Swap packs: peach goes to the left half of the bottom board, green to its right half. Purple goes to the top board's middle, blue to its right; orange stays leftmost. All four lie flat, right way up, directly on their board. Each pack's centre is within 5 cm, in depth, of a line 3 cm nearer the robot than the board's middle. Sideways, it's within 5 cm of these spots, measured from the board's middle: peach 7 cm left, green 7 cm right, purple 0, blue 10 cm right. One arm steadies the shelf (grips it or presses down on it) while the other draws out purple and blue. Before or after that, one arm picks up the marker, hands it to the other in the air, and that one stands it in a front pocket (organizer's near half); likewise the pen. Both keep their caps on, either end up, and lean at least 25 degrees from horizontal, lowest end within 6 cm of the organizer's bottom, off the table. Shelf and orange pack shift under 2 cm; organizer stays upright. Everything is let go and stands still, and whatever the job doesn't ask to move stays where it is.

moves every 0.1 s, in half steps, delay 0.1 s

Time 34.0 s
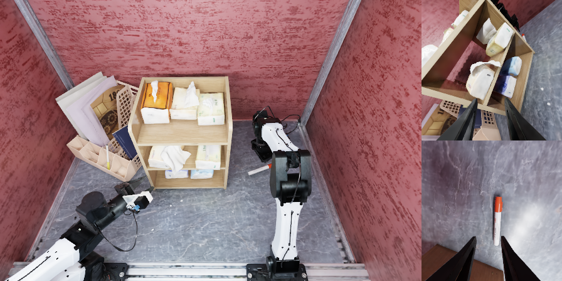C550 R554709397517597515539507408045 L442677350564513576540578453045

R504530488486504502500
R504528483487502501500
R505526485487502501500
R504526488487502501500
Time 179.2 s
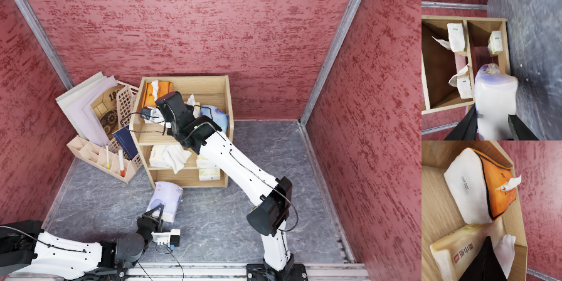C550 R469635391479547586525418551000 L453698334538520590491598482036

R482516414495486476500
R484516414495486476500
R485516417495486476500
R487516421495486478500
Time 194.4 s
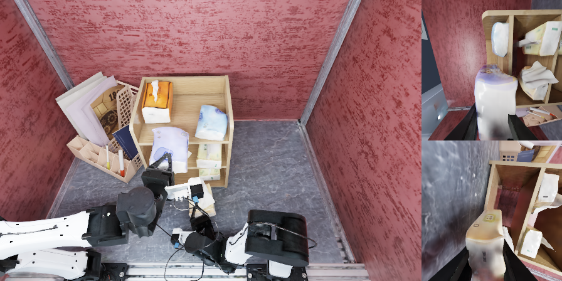C550 R481708338471529591479405523042 L468631342520505598498600495035

R420458511512512530500
R427464511511512526500
R420468511511512526500
R426466509509512527500
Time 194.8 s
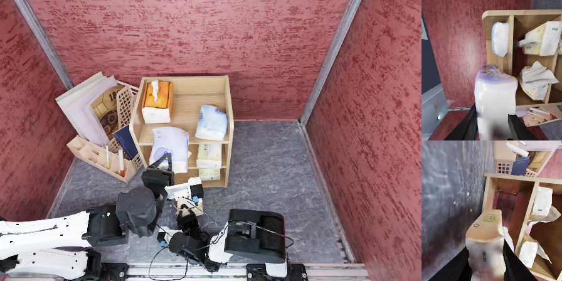C550 R470708339472526592482404521042 L468631342520505598498600495035

R444468506507512523500
R455470506508510520500
R461474505508510518500
R463476504507510517500
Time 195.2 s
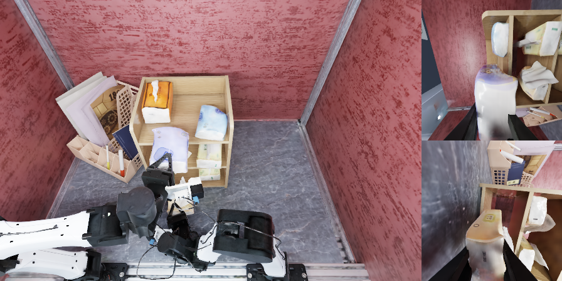C550 R463708340472524593485403520042 L468631342520505598497600495035

R463472504508508518500
R464470502508508518500
R467472503508508518500
R464472502508508518500
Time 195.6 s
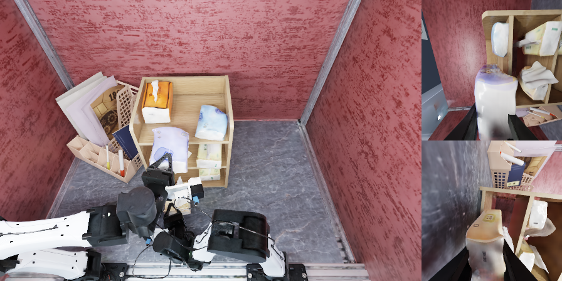C550 R459708341473523593485403520042 L468631342520505598497600495035

R467472503508508518500
R473472503507508517500
R479472502507508517500
R483472501507508517500
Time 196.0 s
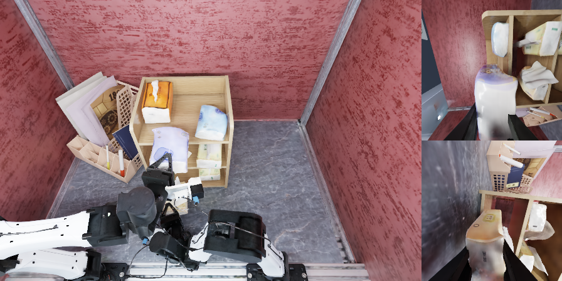C550 R457708341473523594486403519042 L468631342520505598497600495035

R483472501507508517500
R483470501505508517500
R483472501505508517500
R485474500504506516500
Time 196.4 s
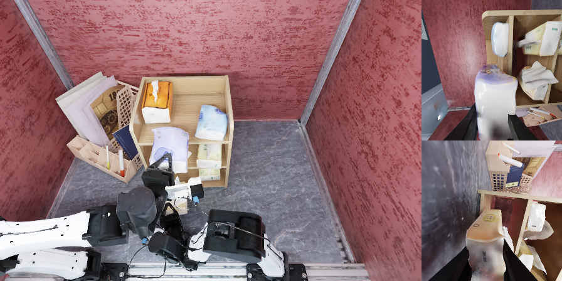C550 R456707341474522594487403519041 L468631342520505598497600495035

R494486500505504511500
R498492501503502507500
R498494501
R498494501
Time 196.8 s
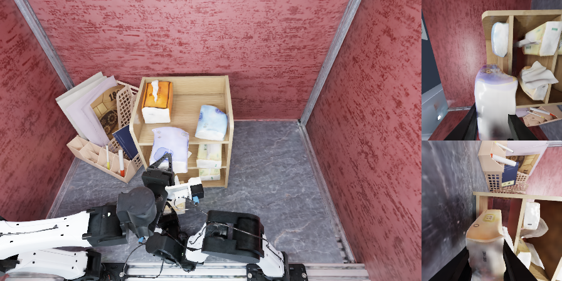C550 R455706341476518595492402517041 L468631342520505598497600495035

R498496501
hold
hold
hold
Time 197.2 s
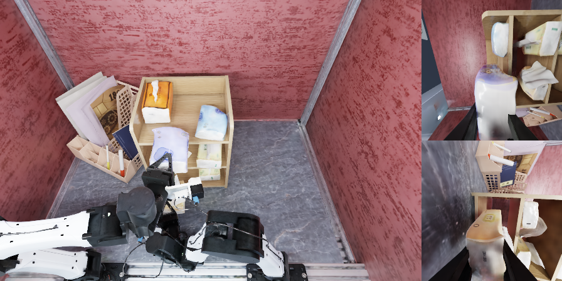C550 R455705341475518595494402517041 L468631342520505598497600495035

hold
R499504529502504499500 L499500524
R498506557504508500500 L501502549498500501500
R494512580507510501500 L500502567496500500500
R494514596507508501500 L502502573
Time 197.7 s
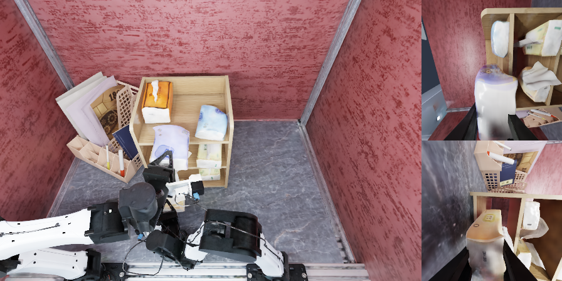C550 R455706345478516596494401515041 L468632346519506598497600494035

R489510583505504502500 L505502559496504500500
R480508577 L516508550496510502500
R476508577502494506500 L525510546496514502500
R477520566502492504500 L532512541496516502500
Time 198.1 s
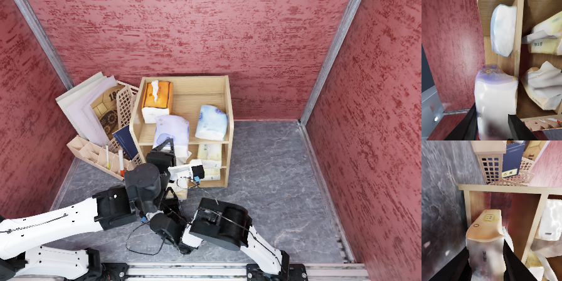C550 R455709359485514598495401513041 L468632356519508598497600492035

R481532553501492502500 L536510535498518501500
R483538527500492500500 L535508533501518497500
R482538509501490502500 L532506535503516497500
R483522501500492504500 L520508539503512497500
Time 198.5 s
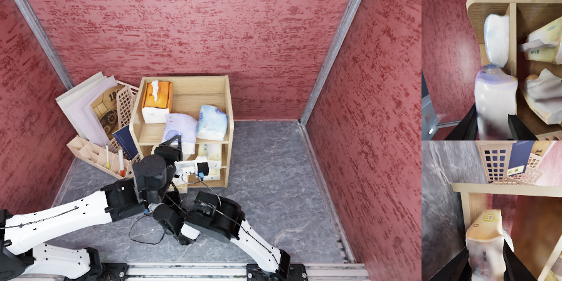C550 R455714367485514598494401513041 L473636362526511596495599490035

R485508500500492504500 L510512539503508497500
R487508501498492501500 L505518522503504497500
R487506501498492501500 L503526507503504497500
R489508500498494501500 L502526499
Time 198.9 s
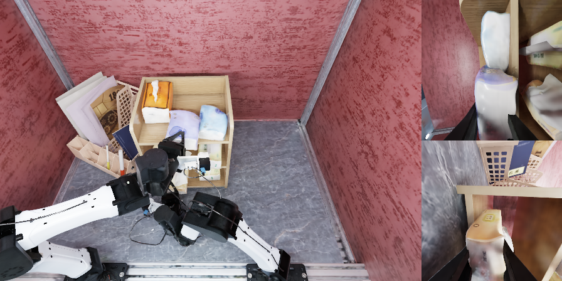C550 R455715367485513598495401512041 L474637367528510595496599490035

R489508500498494501500 L502524499
R491506499 L502514499
R494506500 L502514499
R496506500499498498535 L502514499500502500540
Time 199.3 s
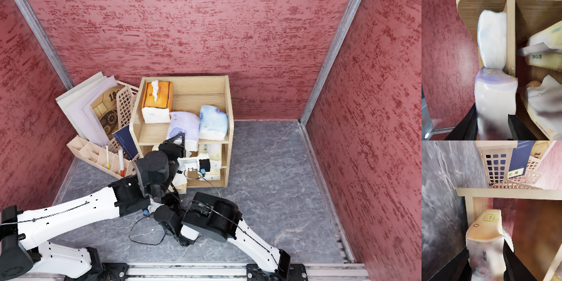C550 R454715367483513598496401512041 L474639367528510595496600491035

R498506501499498498535 L502514499500502500540
R500506500499500498520 L499514498501502502538
R506512500 L497514499499500503516
R506512498 L496514500498500505508
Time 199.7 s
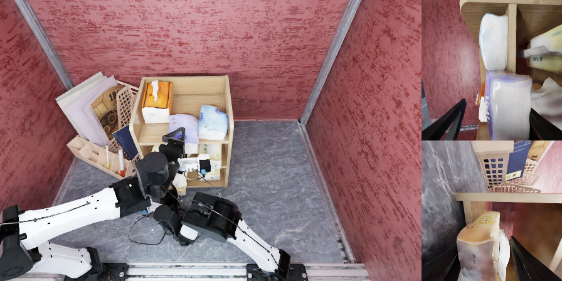C550 R453714367481512598498401512075 L475639367530508595498600492086

R506512500 L496506500
R506512500 L496506500
R506512500 L496504500
R504512479 L496506480
R504512462 L497506460
R507512443 L495504441
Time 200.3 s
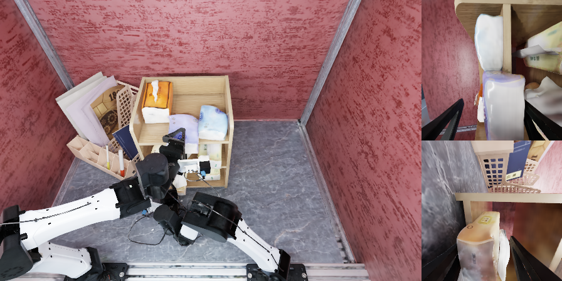C550 R453714367482512598498401511075 L475641366530509595496600492090

R507512432 L496500432
R509512444496500495500 L492498454
R510512450496500495500 L489502463499492498500
R515512457496502495500 L489504468499492498500
